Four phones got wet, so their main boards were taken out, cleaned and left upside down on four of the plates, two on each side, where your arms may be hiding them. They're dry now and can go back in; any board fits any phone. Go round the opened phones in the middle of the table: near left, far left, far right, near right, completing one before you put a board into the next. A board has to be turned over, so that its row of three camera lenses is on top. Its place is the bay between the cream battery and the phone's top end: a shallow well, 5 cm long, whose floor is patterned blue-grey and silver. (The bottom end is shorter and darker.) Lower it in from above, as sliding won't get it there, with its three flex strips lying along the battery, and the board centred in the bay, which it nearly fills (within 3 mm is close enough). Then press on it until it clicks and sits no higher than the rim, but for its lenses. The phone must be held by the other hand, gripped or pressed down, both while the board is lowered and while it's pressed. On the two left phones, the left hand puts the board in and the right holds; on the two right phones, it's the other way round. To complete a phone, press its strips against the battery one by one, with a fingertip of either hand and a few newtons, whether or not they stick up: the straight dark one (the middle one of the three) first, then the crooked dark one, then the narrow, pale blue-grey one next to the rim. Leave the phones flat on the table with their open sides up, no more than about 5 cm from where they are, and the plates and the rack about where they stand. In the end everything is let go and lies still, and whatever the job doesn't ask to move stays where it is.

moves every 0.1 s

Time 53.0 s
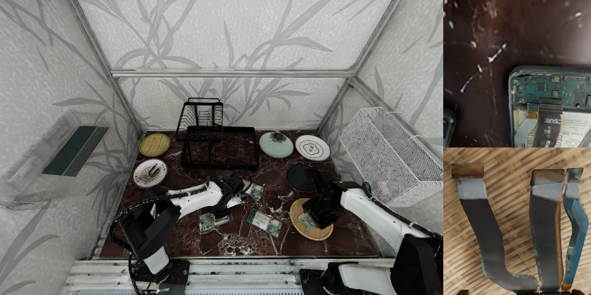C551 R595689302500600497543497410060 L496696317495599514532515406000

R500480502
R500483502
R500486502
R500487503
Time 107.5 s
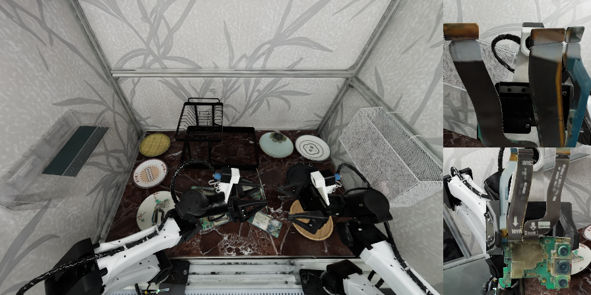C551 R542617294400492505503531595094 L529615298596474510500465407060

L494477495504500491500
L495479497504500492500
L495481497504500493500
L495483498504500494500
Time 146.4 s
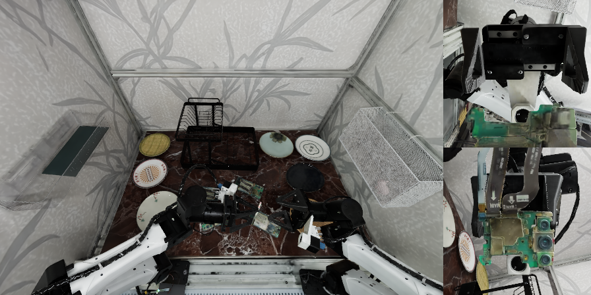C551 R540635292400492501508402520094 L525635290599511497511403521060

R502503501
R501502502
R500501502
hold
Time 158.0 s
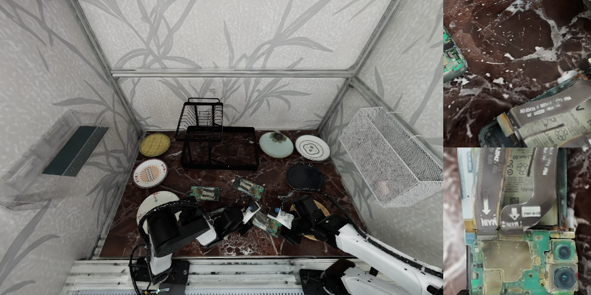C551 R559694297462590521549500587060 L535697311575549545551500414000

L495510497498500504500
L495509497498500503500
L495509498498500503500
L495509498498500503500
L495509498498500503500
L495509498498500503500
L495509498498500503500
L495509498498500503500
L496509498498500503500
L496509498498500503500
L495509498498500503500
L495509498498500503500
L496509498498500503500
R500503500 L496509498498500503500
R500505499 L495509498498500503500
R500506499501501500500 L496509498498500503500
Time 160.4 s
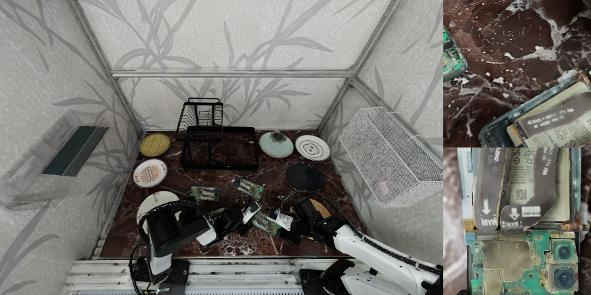C551 R559697296462590520549501587060 L535697311575549545551500414000

L496509498498500503500
L496509498498500503500
L496509498498500503500
L495509498498500503500
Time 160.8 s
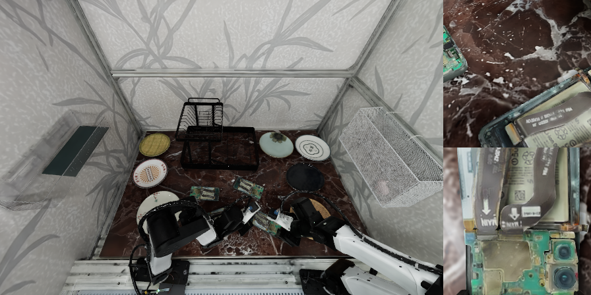C551 R559697296462590521549501587060 L535697311575549545551500414000

L495509498498500503500
L496509498498500503500
L496509498498500503500
R500500501501500500514 L495509498498500503500
R500500501501500500513 L495509498498500503500
R500500501501500500509 L496509498498500503500
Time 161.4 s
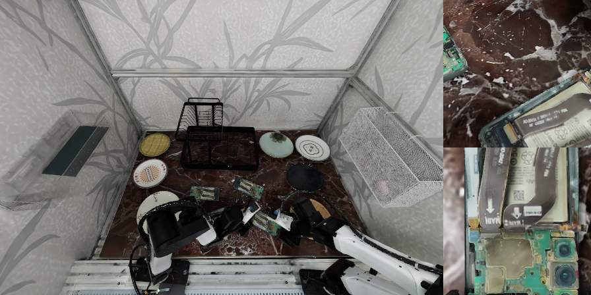C551 R559697296462590521550501587072 L535697311575549545551500414000

L496509498498500503500
L495509498498500503500
L496509498498500503500
R502492498499503500500 L496509498498500503500
R505484497498506499500 L496509498498500503500
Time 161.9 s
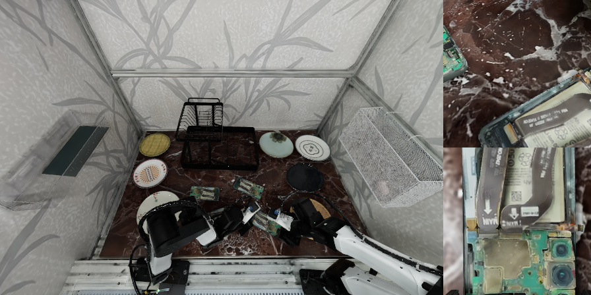C551 R560696296462590522551500586072 L535697311575549545551500414000

R504484498495515497500 L496509498498500503500
R501485500492522495500 L496509498498500503500
R497491502490527493500 L496509498498500503500
R498495503488531492500 L495509498498500503500
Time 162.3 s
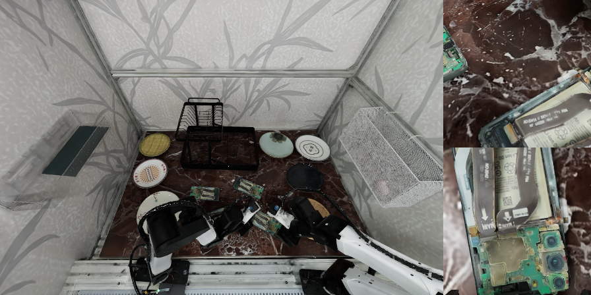C551 R559692296470592523565502576072 L535697311575549545551500414000

R499500504486531490460 L496509498498500503500
R498500506485529488460 L496509498498500503500
R497501506484525487460 L496509498498500503500
R496502505483521486467 L495509498498500503500
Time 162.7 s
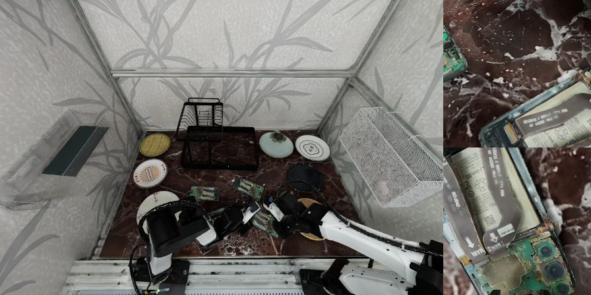C551 R557693299485598515583504556013 L535697311575549545551500414000

R498504502484518486477 L495509498498500503500
R499505499484515486500 L496509498498500503500
R501507496488511489500 L496509498498500503500
R503509495490508491500 L495509498498500503500
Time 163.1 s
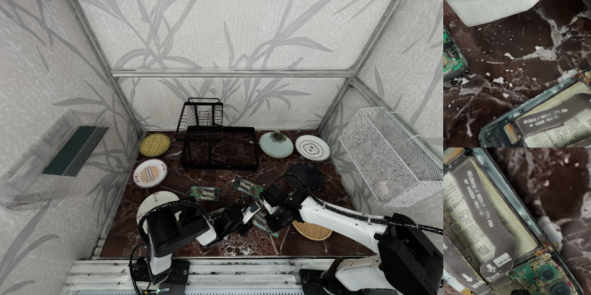C551 R555695301496600504590502543000 L535697311575549545551500414000

R505507494494505494500 L495509498498500503500
R503503496496502495500 L496509498498500503500
R502504498498501497500 L496509498498500503500
R502508498498500497500 L496509498498500503500
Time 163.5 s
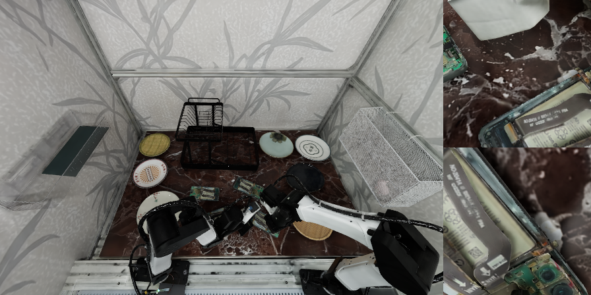C551 R555697300498600502591501540000 L535697311575549545551500414000

R506513493495500495500 L496509498498500503500
R510517488493499493500 L496509498498500503500
R512518485492499492500 L495509498498500503500
R513517484492499493500 L495509498498500503500
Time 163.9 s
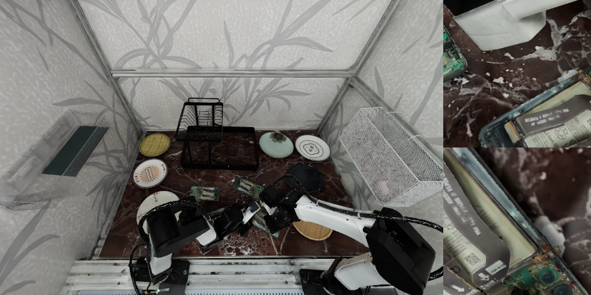C551 R555698300499600501592501540000 L535697311575549545551500414000

R512515486493499493500 L496509498498500503500
R511514487493499493500 L495509498498500503500
R506501492496499496500 L496509498498500503500
R501488498499499498500 L495509498498500503500
R501488498 L496509498498500503500
R501489498 L496509498498500503500
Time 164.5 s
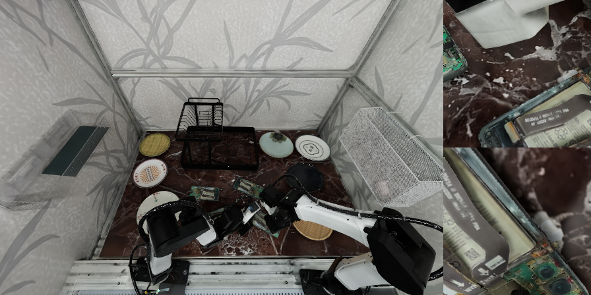C551 R555697300499600500592501540000 L535697311575549545551500414000

R501491499 L496509498498500503500
R501493498 L495509498498500503500
R501494499 L496509498498500503500
R500494499 L496509498498500503500
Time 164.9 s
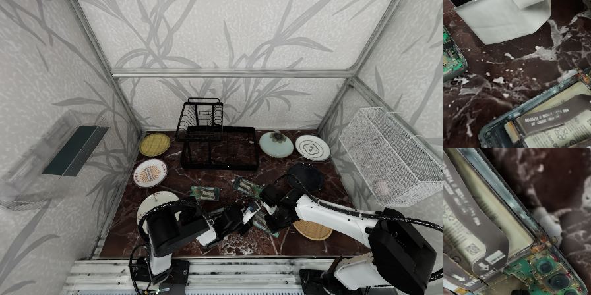C551 R556697300500600499592501540000 L535697311575549545551500414000

R500494500 L495509498498500503500
R500496500 L496509498498500503500
L496509498498500503500
L495509498498500503500
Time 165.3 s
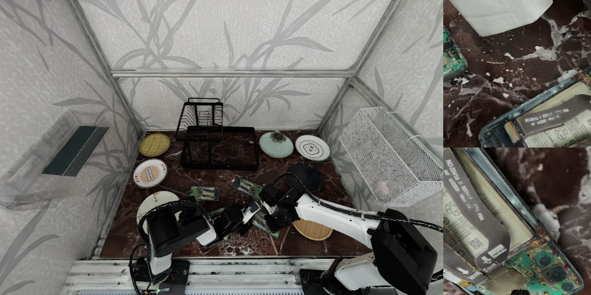C551 R555695300500600499591500541000 L535697311575549545551500414000

L495509498498500503500
L496509498498500503500
L496509498498500503500
L502495501501500498500
L509482504504500493500
L514471507506500489500
L510460505506500489500
L506450503505500490500
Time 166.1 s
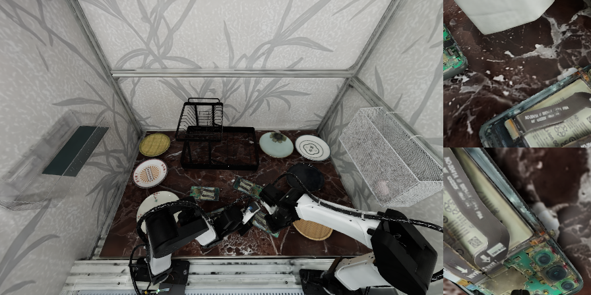C551 R556695299501600499591500541000 L534697310574551544551500414000

L507452503505500489500
L515452507507500486500
L508450504506500488500
L497445498505500491500
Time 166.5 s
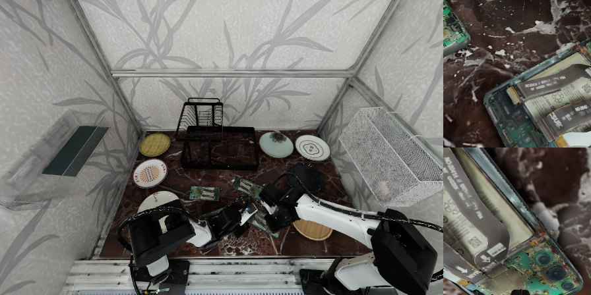C551 R556695300501600499591500541000 L529696308570558542551501414000

L495439496505500490500
L494438495506500489540
L490445493505500490540
L490450493505500490540
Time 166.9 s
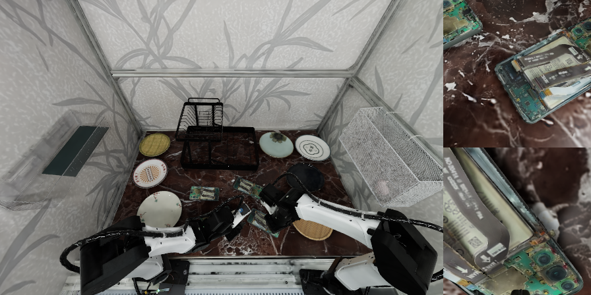C551 R556695300501600499591500541000 L519688303568561541551501414043

R496493501499496501500 L490446493506500487540
R493485502499492502500 L490444493507500486540
R492482502498489502500 L492446494507500486529
R491486499496484502500 L503451500507500486513
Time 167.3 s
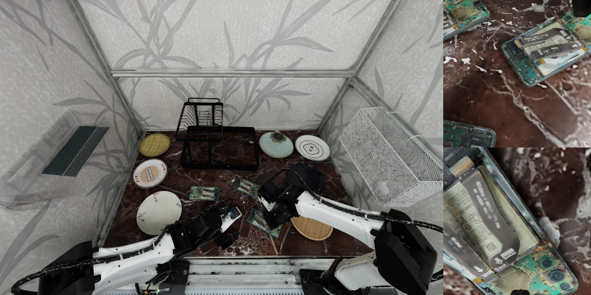C551 R553691303498600502589501546000 L510681298568561541551502414092

R490491496494480501500 L512460505506499486505
R488497495492475502500 L518464507506500486500
R485503496491473502500 L522460509508500484500
R485507495491471502500 L524457510509500482500
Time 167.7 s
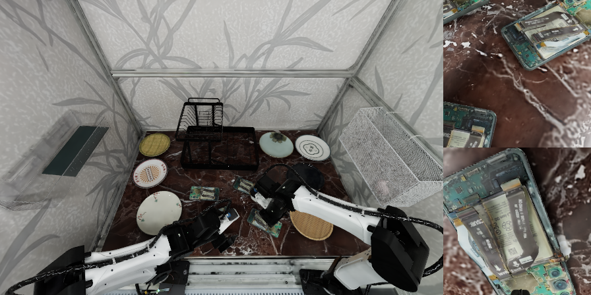C551 R548688305496600499577504564000 L508683296565565539551502414094

R484507495491471503500 L525455511509500482500
R486509495492474503500 L524456512509499482500
R488511495492478503500 L523457512509499482500
R493512493493483502500 L522459511508500483500
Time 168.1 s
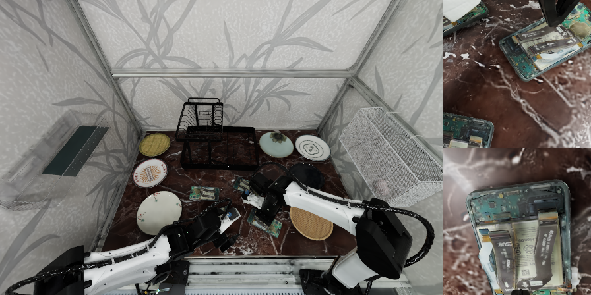C551 R543690306495600494560508580000 L510679297568561541551501414094

R495513492494487502500 L518465510507500486500
R496512493495491502500 L513474508506500489500
R496513494495493501500 L509483505504500492500
R496516494495494501500 L506490503503500495500
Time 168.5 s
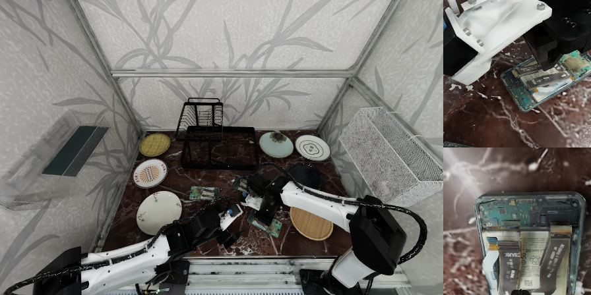C551 R542692305494600492553510584000 L514673299573552543551500414094

R496516494495494501500 L503495502502500497500
R497513494496496501500
R498510494496497501500
R500509493495498501500 L499503499
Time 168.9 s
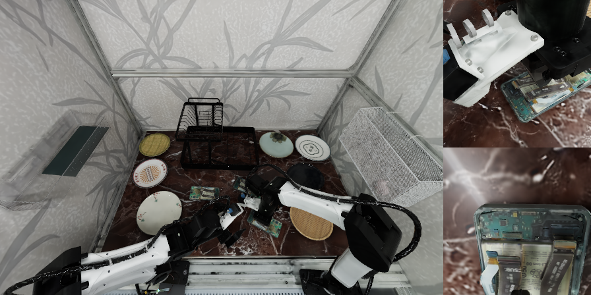C551 R541693306494600492550510586000 L515671299575549544551500414094

R501509492495498500500 L498504499
R501509492495498500500 L498505499
R501509492495499500500 L498505499
R502507493495499500500 L498504499
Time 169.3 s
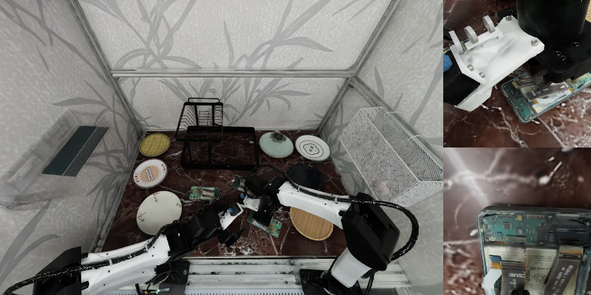C551 R540694306494599491549511586000 L515671299575549544551500414094

R502505494497499500500 L498504500
R502503495 L498504499
R502502497 L498504499
L498504499
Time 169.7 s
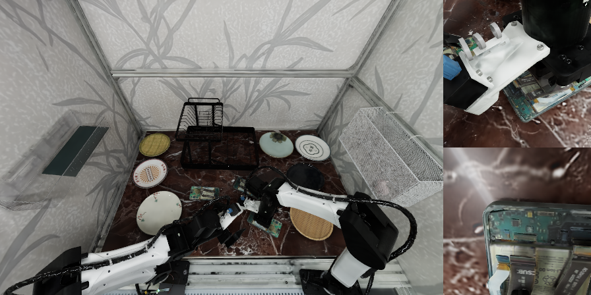C551 R541696304494599488549514586000 L514671299575550544551500414094

L499503499
L499502499
hold
hold
hold
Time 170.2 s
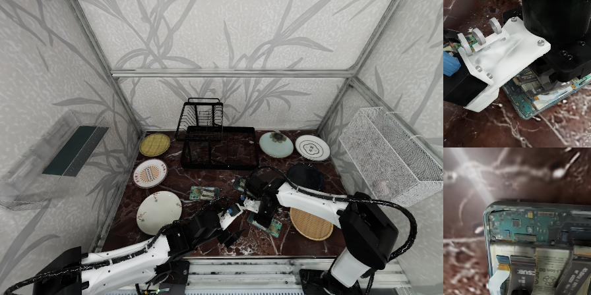C551 R541696304494599488549514586000 L514672299574550544551500414094

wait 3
R500503500
R500506500500501500500
R500510499
R499512499
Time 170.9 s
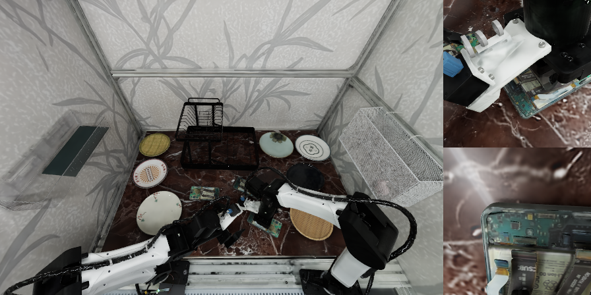C551 R541697304494599488549514586000 L514672299574551544551500414094

R503514497499502497500
R506515496498502495500
R508516495498501495500
R509518494497501494500
R508518494497501494500
R508517495497501494500
R508516495498501495500
R507515495498501495500
R503499498499501497500
R499482500500501500500
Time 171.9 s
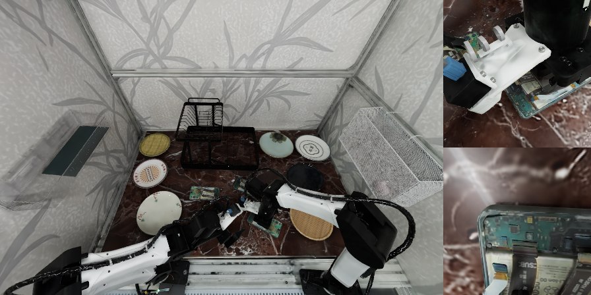C551 R541698303494599488549514586000 L514672299574550544551500414094

R500478502
R501474505
R503477510
R505480513
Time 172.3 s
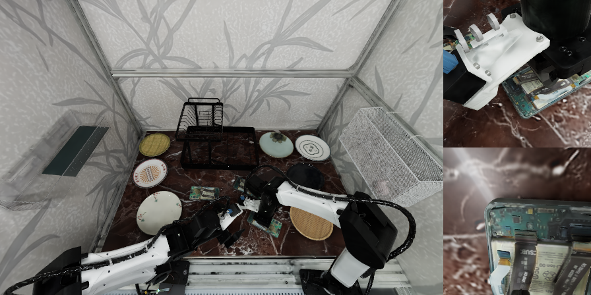C551 R541695304495599486549514586000 L514672299574550544551500414094

R507488514
R507493513
R505496511
R503497508
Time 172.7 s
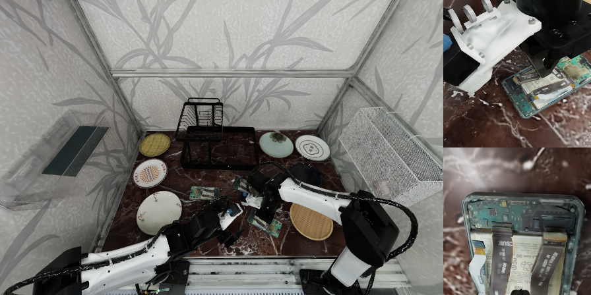C551 R543694307494599487549514586000 L514672299574550544551500414094

R501499507
R501502506
R501505507
R501508507
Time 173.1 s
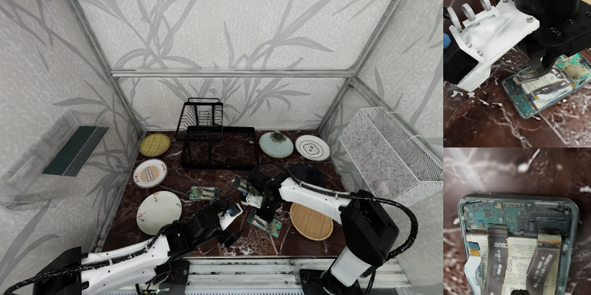C551 R543694308493599487549514586000 L514672299574550544551500414094

R501507505
R502505503
R502503502
R503503502
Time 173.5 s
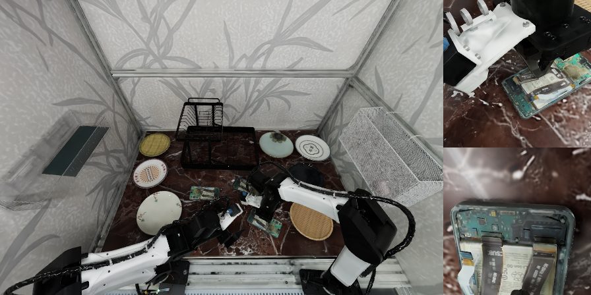C551 R543695308493599488549514586000 L514672299574550544551500414094

R503502502
R503502501
R503502501
R502502500
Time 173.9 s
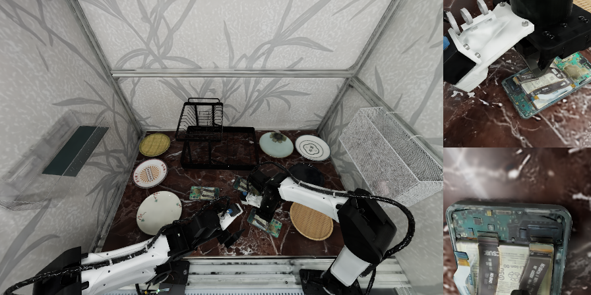C551 R543695309493599488549514586000 L514672299574550544551500414094

hold
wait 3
R501503501
R501507502
R502510502
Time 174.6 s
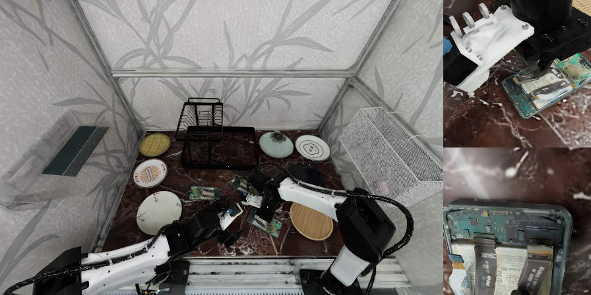C551 R544697309494599487549514586000 L514672299574550544551500414094

R502512503
R504512500500500498500
R507515498499500496500
R508517497498500495500
R509519496497500494500
R509518496498500495500
R508517497498500495500
R508517497498500495500
R508516497498500495500
R504499499499500498500
R500482502500500500500
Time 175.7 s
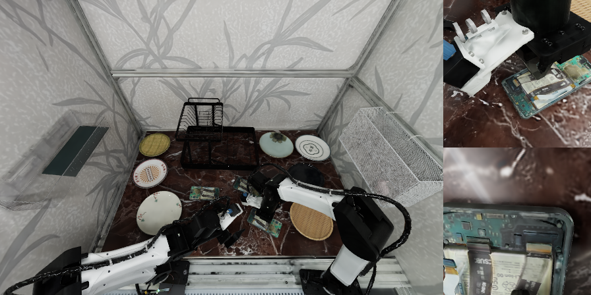C551 R544698309494599487549515586000 L514672299574550544551500414094

R498477499
R495473495
R491476488
R488478484
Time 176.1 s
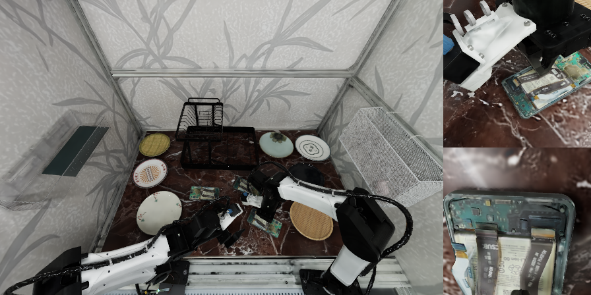C551 R544695307495599485549515586000 L514672299574550544551500414094

R488481486503501501500
R489488487502502501500
R492494488502502501500
R493497487
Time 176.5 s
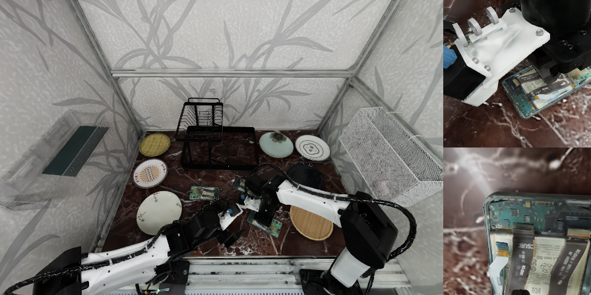C551 R542694303496599485549515586000 L514672299574550544551500414094

R493496491502502501500
R492495496503502502500
R492496499503502503500
R493498498503501503500
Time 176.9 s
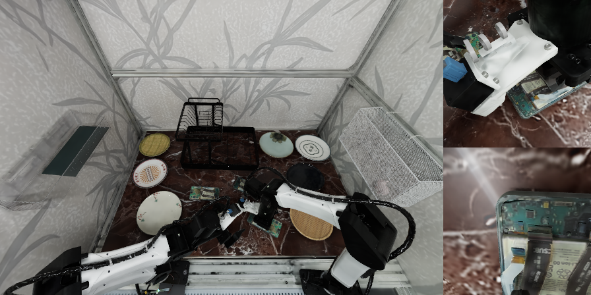C551 R541696301496599485549515586000 L514672299574550544551500414094

R493500498503501503500
R493499498503501503500
R493497499503501502500
R493495499502501502500
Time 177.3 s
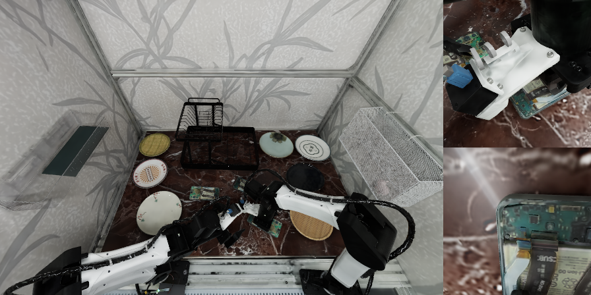C551 R541697301496599486549514586000 L514672299574550544551500414094

R493494500502501502500
R494494500
R494493500
R495494500
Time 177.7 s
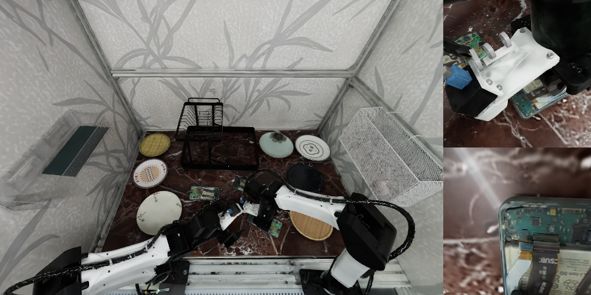C551 R540697301496599486550514586000 L514672299574550544551500414094

R495494500
R496494501
R496494501
R497495501
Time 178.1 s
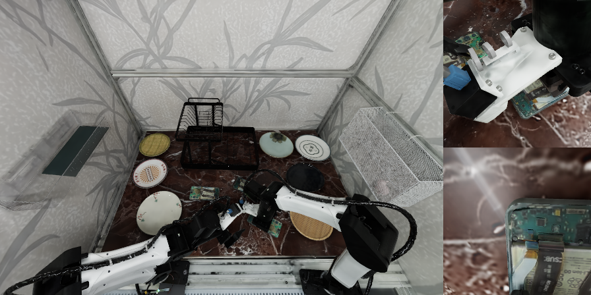C551 R540696300495599487550514585000 L514672299574550544551500414094

R498497501
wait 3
R498501500
R496502500500499501500
R496502500
R497502500
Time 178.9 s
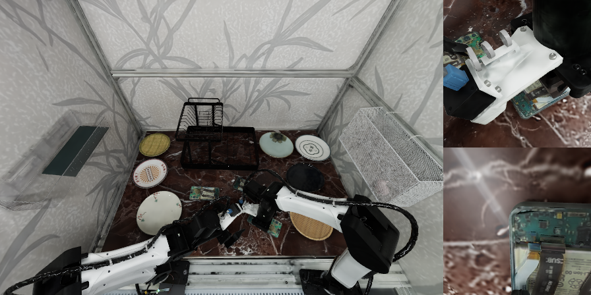C551 R539696300494599488550513586000 L514672299574550544551500414094

R498507500
R499512499
R503517497498500498500
R509521493497499495500
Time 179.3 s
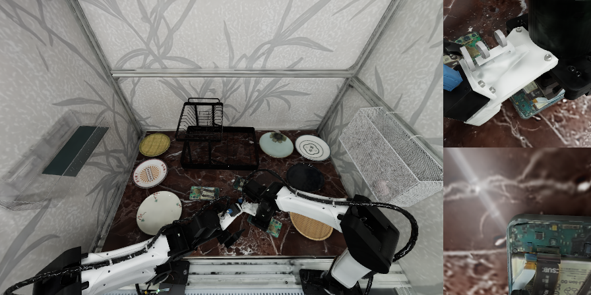C551 R538696302492599490549513586000 L514672299574550544551500414094

R513523490495499493500
R514523490495499492500
R511519492496500493500
R511517493496500494500
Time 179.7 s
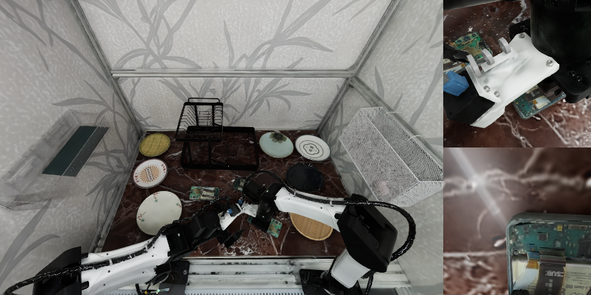C551 R538698301494599489549513586000 L514672299574550544551500414094

R510516493497500494500
R510515493497500495500
R505499496498500497500
R501482498499500500500
R505468498
R508457498
R519455495498500499540
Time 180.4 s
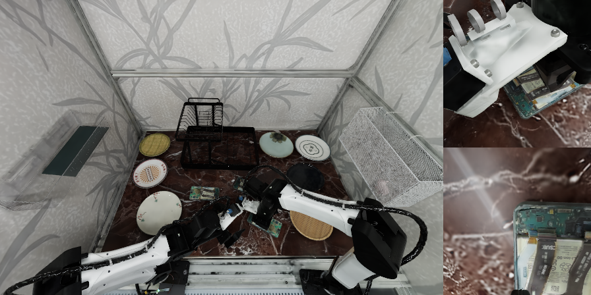C551 R538688302491599491549512586008 L514672299574550544551500414094

R530459492496499497540
R540463489495499496540
R544464489495499496540
R533476490495498497540
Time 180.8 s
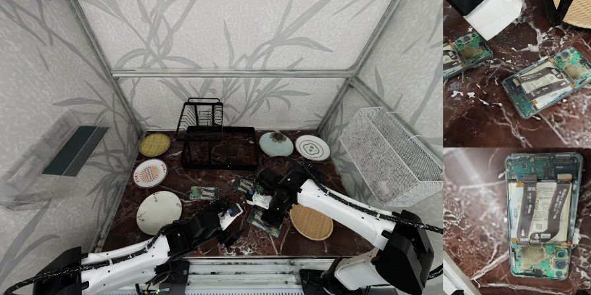C551 R547675301491599491551512585074 L514672299574550544551500414094

R520488492496497497529
R510499493496497497513
R507503495496498497505
R505503497497498498500
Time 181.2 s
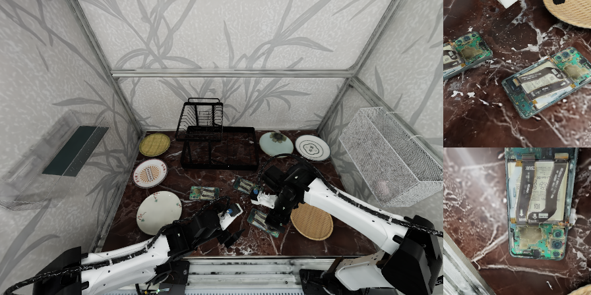C551 R550673300492599490550513586094 L514672299574550544551500414094

R505503497497498498500
R504502498498499498500
R503502499
R502502500
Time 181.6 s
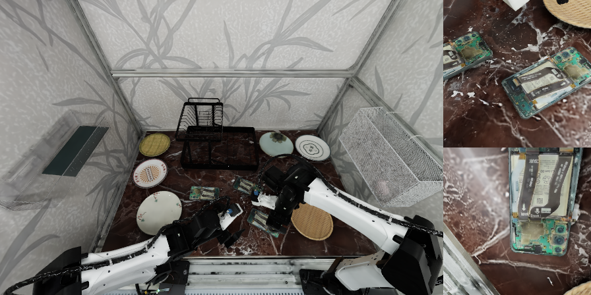C551 R550673299493599488548513586094 L514672299574550544551500414094

R501502501
R500502501
hold
hold
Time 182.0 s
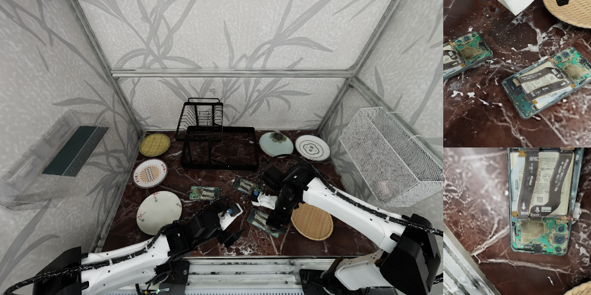C551 R551673299494599487549514586094 L514672299574550544551500414094

hold
hold
hold
hold
